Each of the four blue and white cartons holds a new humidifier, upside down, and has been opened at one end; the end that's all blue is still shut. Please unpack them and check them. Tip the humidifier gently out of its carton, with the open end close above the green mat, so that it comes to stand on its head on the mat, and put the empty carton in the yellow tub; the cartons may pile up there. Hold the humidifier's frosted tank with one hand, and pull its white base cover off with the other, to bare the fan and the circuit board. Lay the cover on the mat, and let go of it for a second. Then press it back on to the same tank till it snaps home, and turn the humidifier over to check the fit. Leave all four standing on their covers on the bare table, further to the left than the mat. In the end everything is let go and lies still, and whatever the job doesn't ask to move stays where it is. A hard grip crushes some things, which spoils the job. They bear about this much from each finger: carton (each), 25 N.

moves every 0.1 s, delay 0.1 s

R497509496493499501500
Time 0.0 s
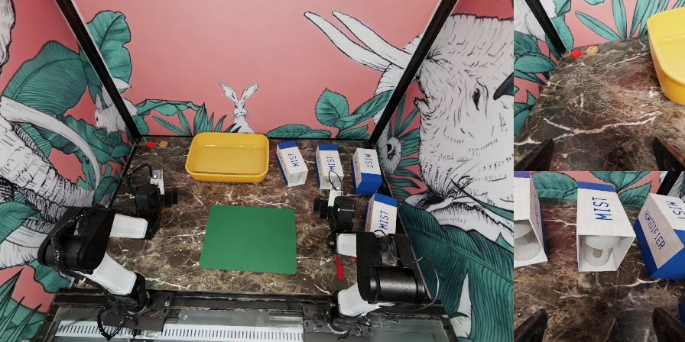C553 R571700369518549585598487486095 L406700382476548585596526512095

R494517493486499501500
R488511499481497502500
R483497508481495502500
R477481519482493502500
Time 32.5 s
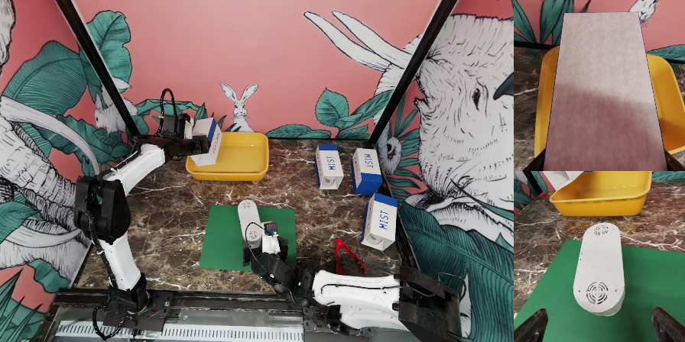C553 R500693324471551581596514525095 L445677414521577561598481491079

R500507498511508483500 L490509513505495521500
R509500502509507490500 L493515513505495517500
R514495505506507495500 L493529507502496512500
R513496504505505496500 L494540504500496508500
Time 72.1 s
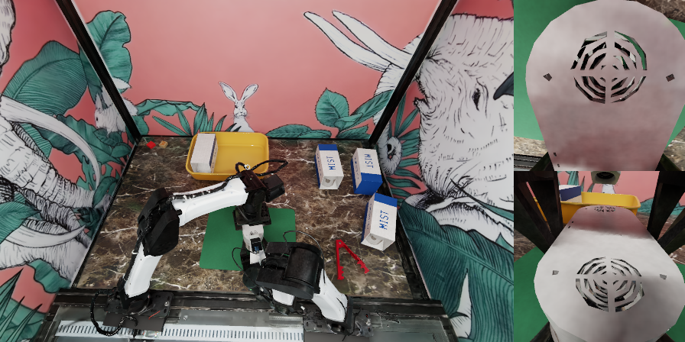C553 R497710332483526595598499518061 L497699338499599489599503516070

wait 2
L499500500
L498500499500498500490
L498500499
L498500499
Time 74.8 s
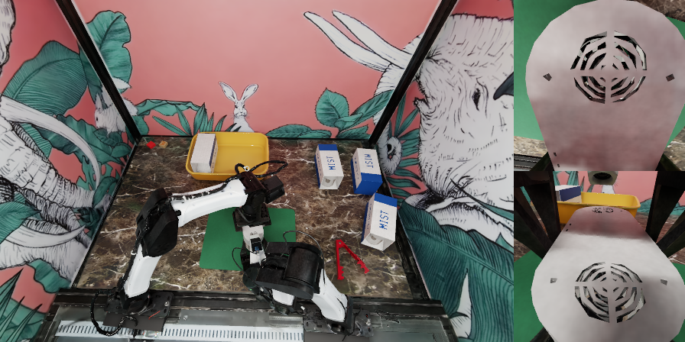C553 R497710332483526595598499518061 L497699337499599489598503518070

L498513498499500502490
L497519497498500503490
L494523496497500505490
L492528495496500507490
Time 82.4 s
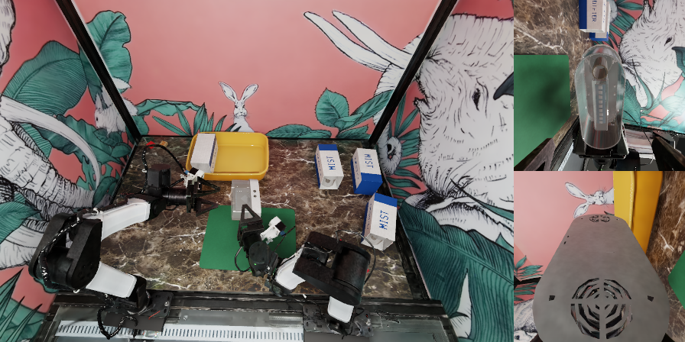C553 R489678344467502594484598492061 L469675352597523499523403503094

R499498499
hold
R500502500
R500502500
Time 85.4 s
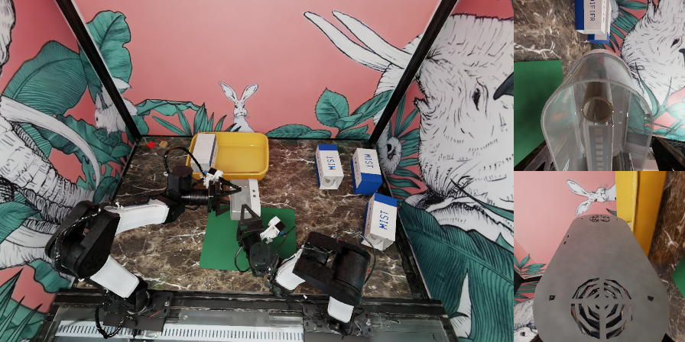C553 R488678344465501594482598493061 L485677353597524501524403503094

L505505500
L504505500
L503502499
hold
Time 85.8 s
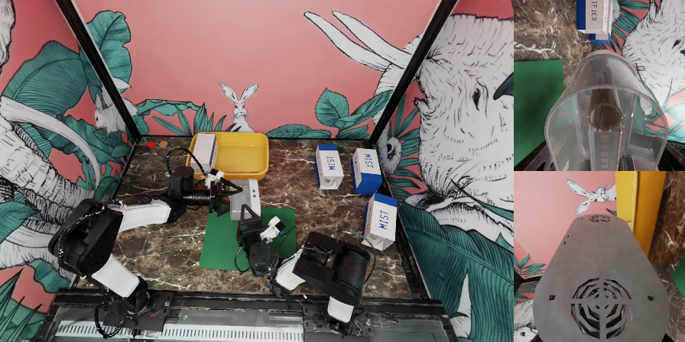C553 R488678344465501594482598493061 L486678354597524500524403504094

hold
hold
L500501500500500501460
L500501500500500501460
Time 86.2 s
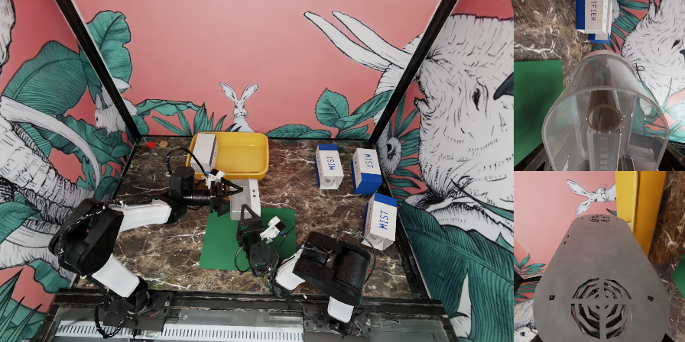C553 R488678344465501594482598493061 L487678354597524500523403504085

L499501500500501501460
L499501499500501500460
L499501499500501500460
L499501499500501500460
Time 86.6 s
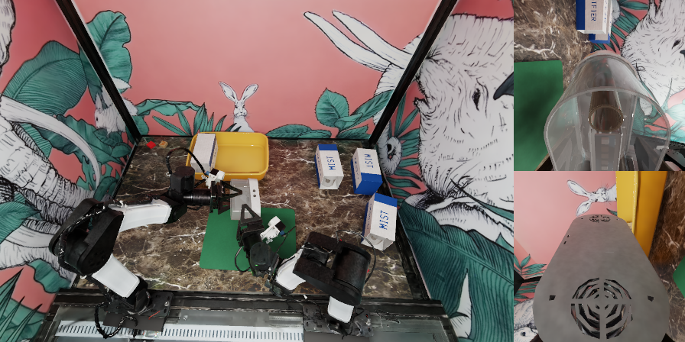C553 R489677344465500594482598493061 L487678354597524500524403504061

hold
hold
hold
hold
hold
L500501498
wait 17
R501500500500501500535
R502499501500502500535 L500501498
R507499496500504500530 L500501499
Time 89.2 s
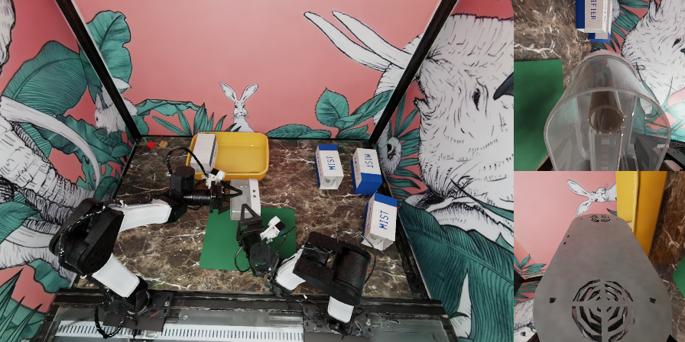C553 R488677344465500594482598493079 L487678353597524498524403503061

R512498490501506501500 L499498505499497500490
R513498476501504502500 L498496510499497500490
R515497464501503503500 L497496512499497501490
R513495469501502503500 L497496512
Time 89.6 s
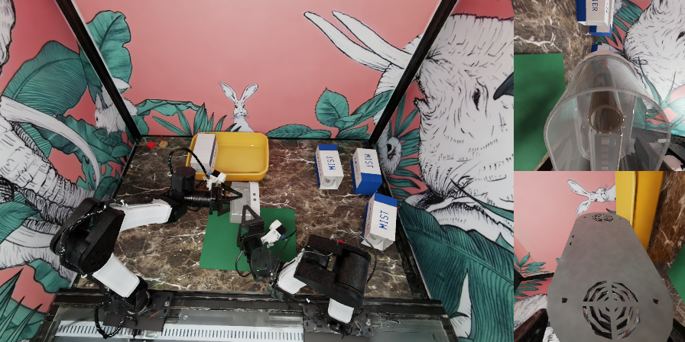C553 R489678339465501594484598493094 L487679351597524495525403503061

R518498474500501502500 L491494512499499501490
R523505477499500499500 L485494510499500501490
R527514483497498494500 L472496506499500503490
R526517492496497491500 L463497500499500505490
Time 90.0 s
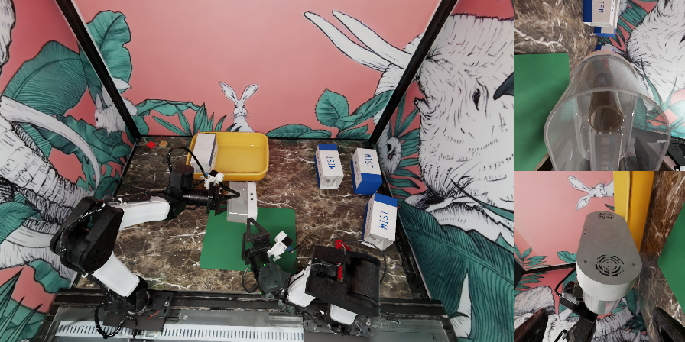C553 R494679329461501592485599492094 L483680353596526494527404506061

R518514499497498493500 L469495497500501505490
R516519504495496489500 L468490494502502507490
R516523506493493485500 L465490492503503509490
R516521506493494486500 L469491493502502508490
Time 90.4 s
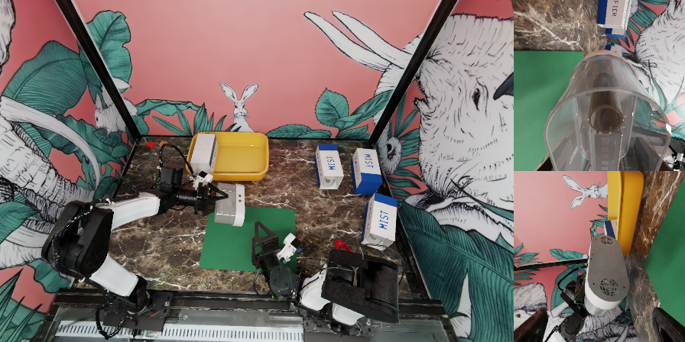C553 R500682328458507590492599489094 L473682353594533494533406508061

R514520507492491484500 L464493492502503511490
R513524509491488481500 L462496490501504514490
R513523508491489482500 L466495492501503513490
R514520508491489482500 L462500493500503516490
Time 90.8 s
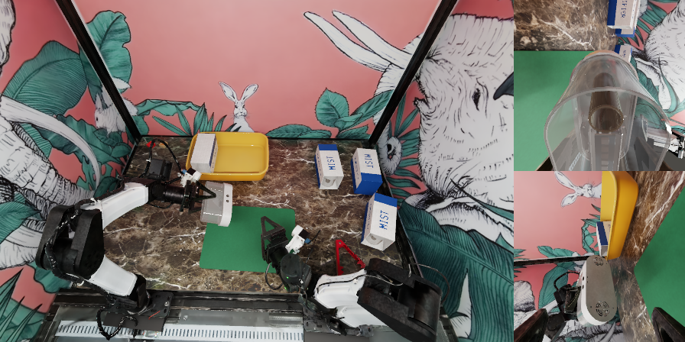C553 R506682333454514588502599485094 L462680353591542494542409504061

R514520510491488481500 L459506491498503518490
R518515514492490483500 L456507494498502519490
R517509517492490484500 L452509494498502520490
R515507517492489484500 L452510492497503521490
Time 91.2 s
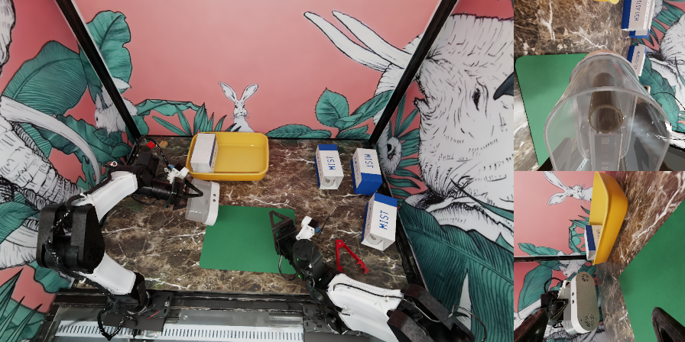C553 R514684338451525584517597481094 L450680354584554495554416500061

R515505517493489484500 L453510492496503521490
R516506517493489484500 L451510491496503521490
R517506517493489484500 L450509490495503522490
R518505518494490484500 L451509490495503521490
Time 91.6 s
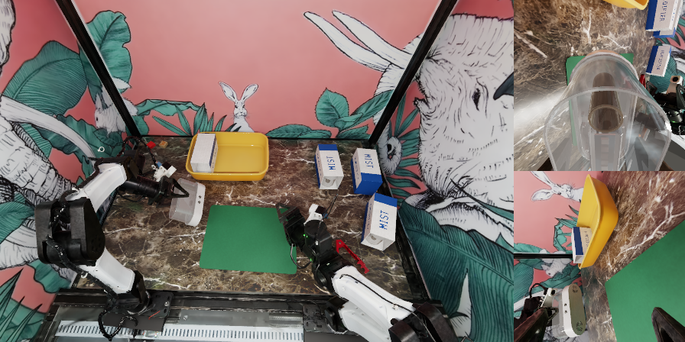C553 R522684346451539578534591476094 L434683355572570495570428497061

R518505518493490484500 L451509490495503521490
R519505519493490483500 L450509489494503521490
R520505519493491484500 L450508489494502521490
R521505519493491484500 L449508489494502522490
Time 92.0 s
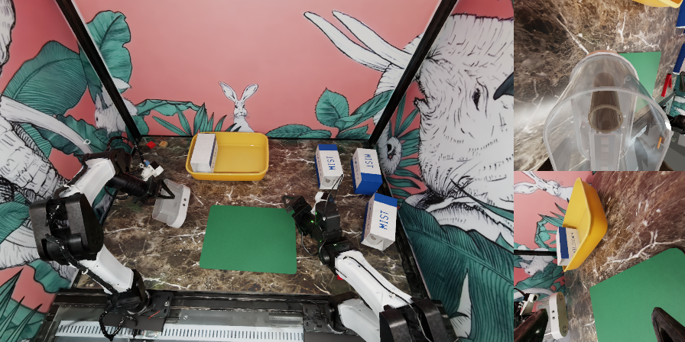C553 R529684352452549573547584474094 L422685356560580495580440496061

R522506518493491484500 L448507489494502522490
R522505518493491484500 L449507489494501521490
R523505519493491484500 L448507490494501521490
R523505519492492483500 L447507489494501522490
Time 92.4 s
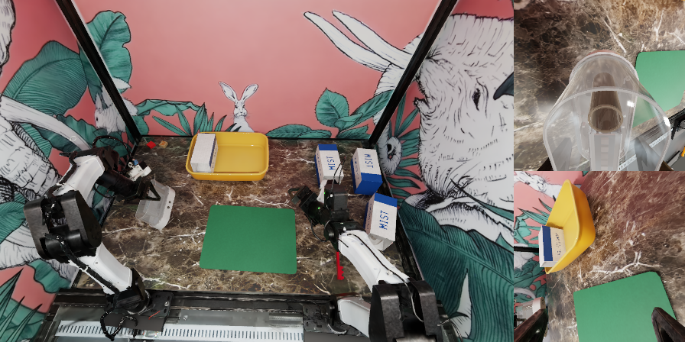C553 R536684360455560566561575474094 L407687356545589494589455494061

R524506519492492484500 L448506490494501522490
R524506518492492483500 L446505490495501522490
R526507518492492483500 L445505492495500522490
R525507517492492483500 L446505493496500522490
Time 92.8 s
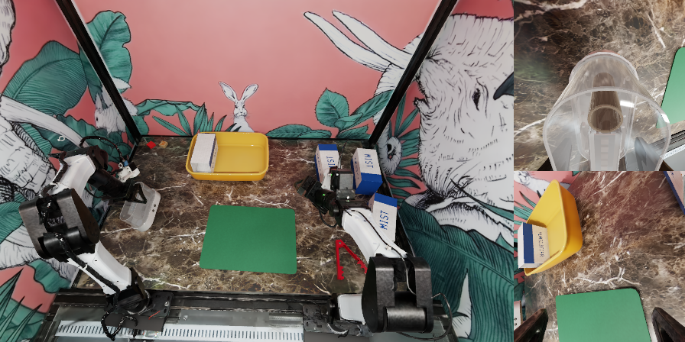C553 R543684367460570559574563476094 L394689355528596493596471493061

R529507519491492482500 L445505495497499522490
R532508521490492480500 L444506495497499522490
R529508517491494483500 L452504496497498518490
R531509517490493481500 L457511495497498516490
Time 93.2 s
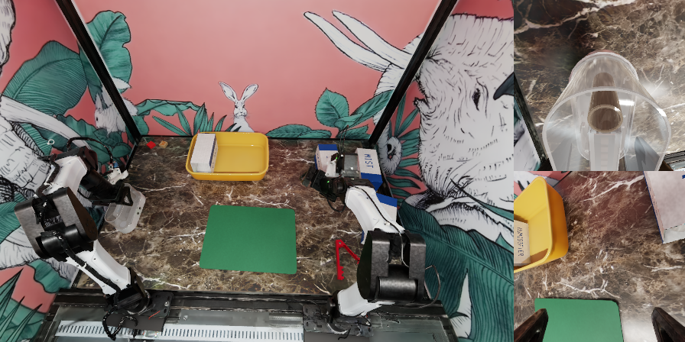C553 R550683376467578552585549480094 L380692355512599494599488493061

R534510517488493479500 L463517494497498515490
R529509515490495483500 L471515493496497512490
R530509516490495483500 L481526489494497508490
R531510516489494482500 L488534488494497506490
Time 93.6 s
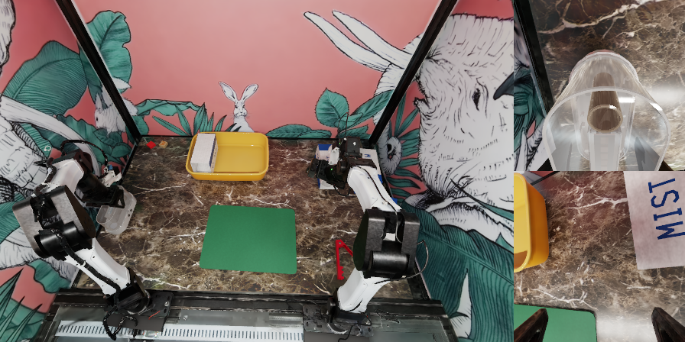C553 R558683383476586546593534485094 L372696355502600494600498492061

R528508517491496485500 L492531488494497504490
R529509518491496484500 L491519490495497504490
R528510513490496485500 L490506494496497505490
R528508517491496485500 L489503495497497505490
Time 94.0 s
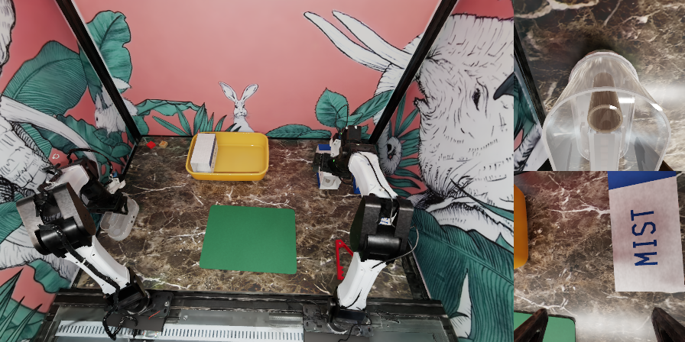C553 R564683391485590541598520491094 L372704353502600491600497492061

R522509508492498489500 L489503495497497505490
R520511504492499490500 L489503495497497505490
R518510503493500491500 L489503495497497505490
R518509508494500491500 L489503495497497505490
